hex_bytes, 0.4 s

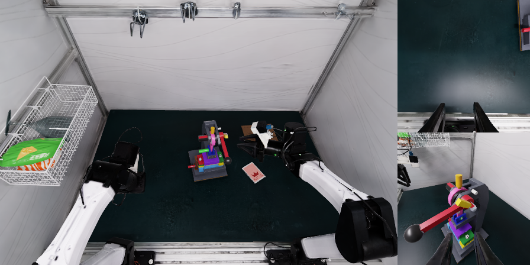R 169 630 475, -90 22 38, 39 0 92, 28. L -219 697 333, 0 94 34, 100 0 2, 40. Camera 877, 1 77 64, 100 -1 0

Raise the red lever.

7AE77B7E07F4875495B0E800800800800800800928
